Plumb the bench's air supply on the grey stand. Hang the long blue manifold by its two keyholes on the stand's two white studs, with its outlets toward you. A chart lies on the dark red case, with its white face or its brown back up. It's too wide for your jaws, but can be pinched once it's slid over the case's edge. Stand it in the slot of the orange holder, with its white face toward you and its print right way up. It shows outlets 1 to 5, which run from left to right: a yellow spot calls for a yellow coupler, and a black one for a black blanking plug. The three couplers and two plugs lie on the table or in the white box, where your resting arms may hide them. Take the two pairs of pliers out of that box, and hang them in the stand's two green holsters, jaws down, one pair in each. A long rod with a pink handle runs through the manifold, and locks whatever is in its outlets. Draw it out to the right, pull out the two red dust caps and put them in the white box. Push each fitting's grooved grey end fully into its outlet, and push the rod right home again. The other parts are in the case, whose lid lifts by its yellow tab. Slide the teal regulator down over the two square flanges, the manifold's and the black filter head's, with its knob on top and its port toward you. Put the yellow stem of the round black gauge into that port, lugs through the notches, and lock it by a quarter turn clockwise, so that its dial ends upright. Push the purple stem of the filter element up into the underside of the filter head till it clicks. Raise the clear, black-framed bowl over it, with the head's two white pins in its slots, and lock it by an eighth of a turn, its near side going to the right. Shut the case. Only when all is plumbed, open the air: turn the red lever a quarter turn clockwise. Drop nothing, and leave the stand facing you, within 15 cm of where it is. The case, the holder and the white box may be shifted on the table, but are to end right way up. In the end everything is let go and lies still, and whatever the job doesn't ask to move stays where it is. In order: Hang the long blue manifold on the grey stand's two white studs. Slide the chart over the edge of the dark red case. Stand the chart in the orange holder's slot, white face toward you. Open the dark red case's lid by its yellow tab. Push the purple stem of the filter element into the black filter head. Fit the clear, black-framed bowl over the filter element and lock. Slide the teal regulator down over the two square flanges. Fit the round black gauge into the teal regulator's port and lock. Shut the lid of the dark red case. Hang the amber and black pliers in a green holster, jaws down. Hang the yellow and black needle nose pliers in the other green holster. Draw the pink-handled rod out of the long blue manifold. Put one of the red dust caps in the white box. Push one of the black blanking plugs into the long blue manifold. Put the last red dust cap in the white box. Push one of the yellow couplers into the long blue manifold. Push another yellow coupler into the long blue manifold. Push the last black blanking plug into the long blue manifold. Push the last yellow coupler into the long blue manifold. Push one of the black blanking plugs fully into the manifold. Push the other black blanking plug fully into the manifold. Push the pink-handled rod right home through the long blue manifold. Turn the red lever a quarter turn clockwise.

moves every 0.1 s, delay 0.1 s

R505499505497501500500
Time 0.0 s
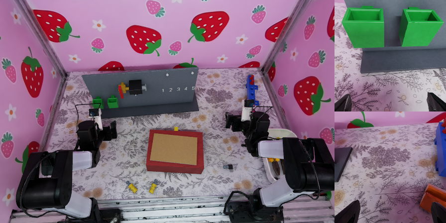C557 R581700381488545589599508509093 L430703368500551586600496502093

R509498510493503500500
R516494520488504499500
R522490528484506499500
R527494529479507498500
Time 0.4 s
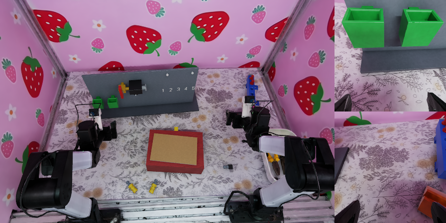C557 R584697387491551586599509505093 L430703368500551586600496502093

R527504524474508498500
R527512518470508498500
R528514515468508499500
R529512514470507499494
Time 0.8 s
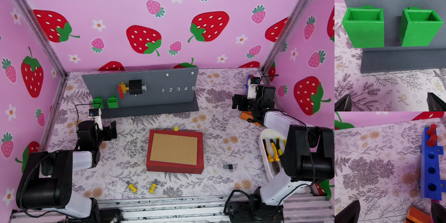C557 R592693400498567574600507496093 L430703368500551586600496502093

R529510514471507499494
R527510512473506499488
R526509512475505499491
R525508510478504499481
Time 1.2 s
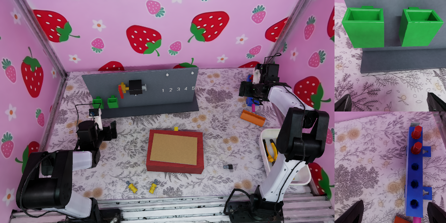C557 R601692411504581559599504487079 L430703368500551586600496502093

R523507506481503499485
R518507502484502499492
R512513498487501500495
R508516498490500500495
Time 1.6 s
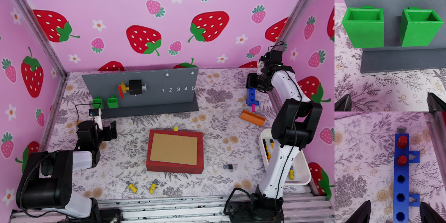C557 R607692417507587549599502483063 L430703368500551586600496502093

R506518498492500500500
R506516501494500500500
R506512503496500499500
R506508504
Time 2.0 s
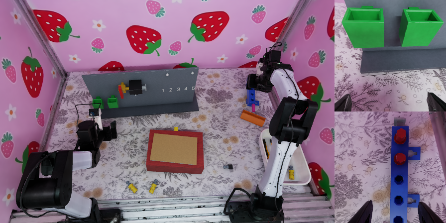C557 R608697417506590544599501483060 L430703368500551586600496502093

R505508503
R505508503
R504509503
R504507503
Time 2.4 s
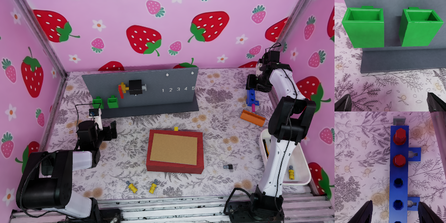C557 R608698418507590543599501483060 L430703368500551586600496502093

R504504503
R504501503
R504501503
R504502502
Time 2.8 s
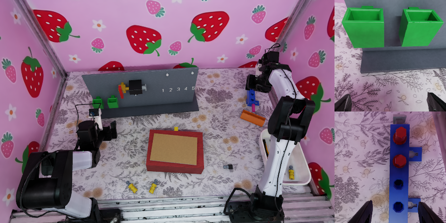C557 R608699418507590543598501483060 L430703368500551586600496502093

R504502502
R504502501
R503501500
hold
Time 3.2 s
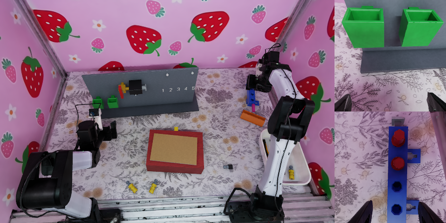C557 R610700419507590543599500483060 L430703368500551586600496502093

hold
hold
hold
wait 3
R501509504
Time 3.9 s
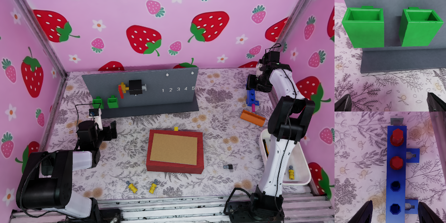C557 R610700419507590542599500483060 L430703368500551586600496502093

R502516507499501501500
R503516507
R503516507
R503511506
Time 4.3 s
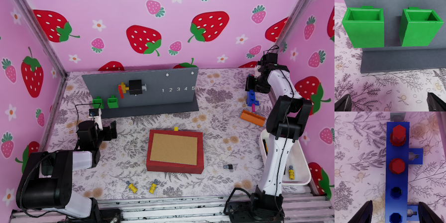C557 R610705420507592539599500483060 L430703368500551586600496502093

R503508508
R503505510503501500500
R503504510503501500500
R503503510504501500500
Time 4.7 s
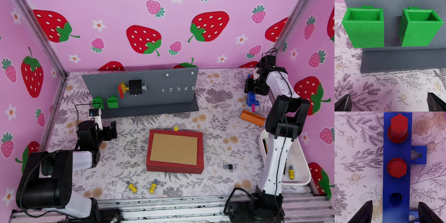C557 R610709420507592539599500483060 L430703368500551586600496502093

R503504509504501500500
R503505509503501500500
R503507508
R502506506
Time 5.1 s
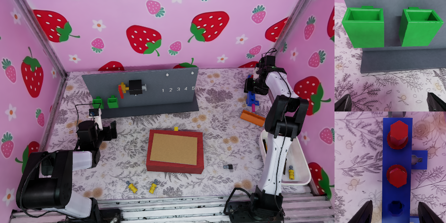C557 R611711422507592540599500483060 L430703368500551586600496502093

R502502505
R502497505503501500500
R502496506503501500500
R502496505503501500500
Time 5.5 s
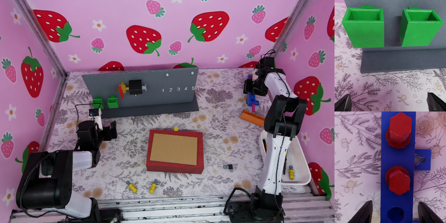C557 R611712422507592539599500483060 L430703368500551586600496502093

R502496505
R501498503
R500498502
hold
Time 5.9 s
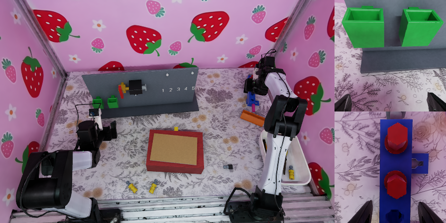C557 R611711423507591541598500482060 L430703368500551586600496502093

hold
hold
R499499500500500500460
R499499500500500500460
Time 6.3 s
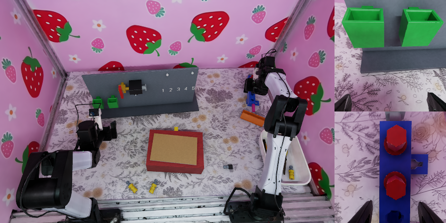C557 R611711423507591541598500482051 L430703368500551586600496502093

R499499500500500500460
R500500500500500500471
R500500500500500500471
R500499500500500500471
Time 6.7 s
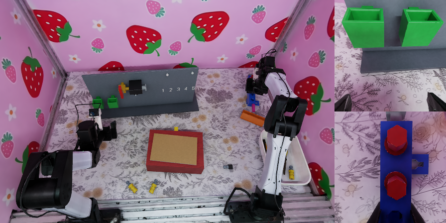C557 R611711423507591541598500482030 L430703368500551586600496502093

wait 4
R500494500
R500490500
R500476500
R500464501
R500454501
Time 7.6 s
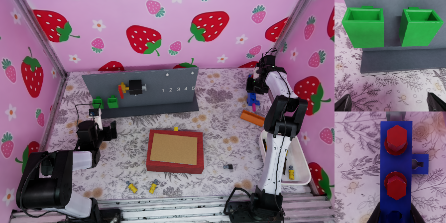C557 R611707423507591540598500482030 L430703368500551586600496502093

R499450499
R493452488502496497490
R487456477502494495490
R483465465503491493490
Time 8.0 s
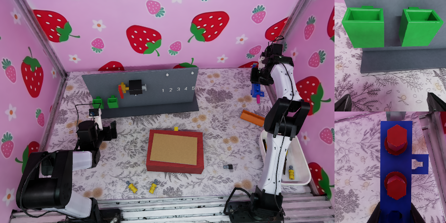C557 R611696422508591541598500482030 L430703368500551586600496502093

R480455468510488490490
R478445476518486487490
R478442484523484485490
R477444484525483483490
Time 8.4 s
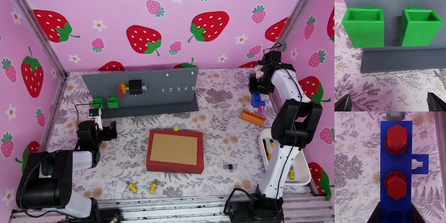C557 R604690406509590542600493494030 L430703368500551586600496502093

R475448480526481482490
R468450478528477478490
R462449478532474475490
R456448483535471473490
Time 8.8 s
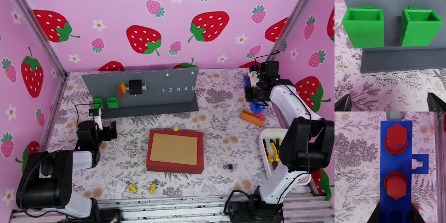C557 R593683393512581558596477513030 L430703368500551586600496502093

R454447488537470472490
R454447493538470472490
R455448494539470472490
R454448493540471472490
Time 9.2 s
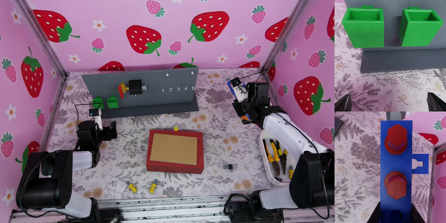C557 R577678383504562578579450535030 L430703368500551586600496502093

R452448492540471473490
R451446493541471474490
R450445493541470475490
R449445493542470475490
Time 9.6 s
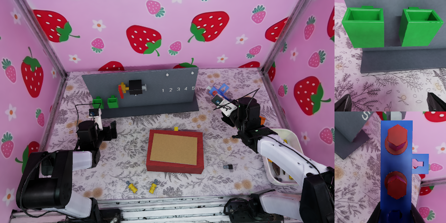C557 R562676377489542590550424542030 L430703368500551586600496502093

R446446491542469476490
R439447490542468477490
R433448489541468478490
R428457496537472481490
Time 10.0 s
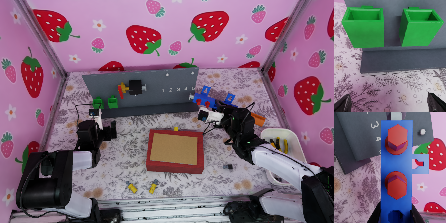C557 R545670374467523591516406530030 L430703368500551586600496502093

R427466502533476485490
R434474517526484492490
R441471531523491499490
R457462539522497504490
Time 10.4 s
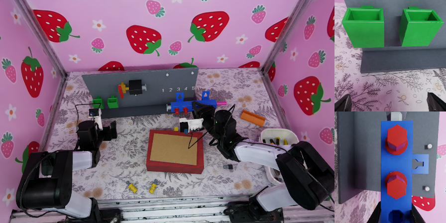C557 R523677377450521584493402520030 L430703368500552586600496502093

R470458540520499507490
R485457536517501508490
R492458533515501508490
R497462524514500507490
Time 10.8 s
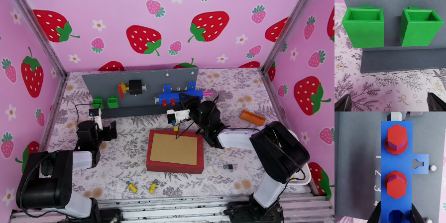C557 R514676388449516584494401514030 L430703368500552586600496502093

R500465518512500506490
R499468509511499505490
R496468504511498505490
R496469502511498505490
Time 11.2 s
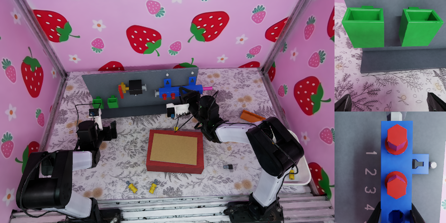C557 R515674393450513586495401512030 L430703368500552586600496502093

R497471501510499505490
R497471501510499505490
R497470501510499505490
R498471501510499505490
R498473501510499505490
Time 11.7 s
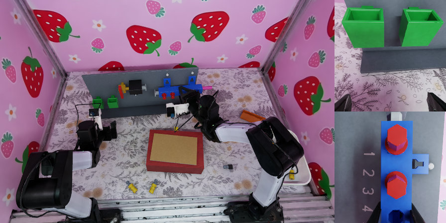C557 R514672393449511586496401510030 L430703368500552586600496502093

R499478500508499504490
R499484500505500503490
R500490500503500502490
R501495500
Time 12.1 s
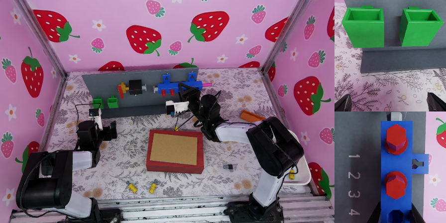C557 R513668394448504586499400504030 L430703368500552586600496502093

R501498500
hold
hold
hold
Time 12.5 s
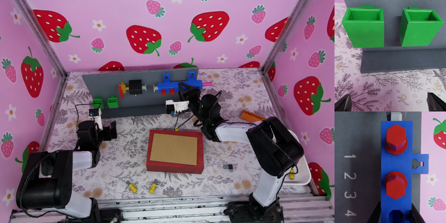C557 R513667394448502586500400503030 L430703368500552586600496502093

R502500502
R502499504
R502499506498500499490
R503499508
R502502507
R502506504497500498490
R500509501496500498490
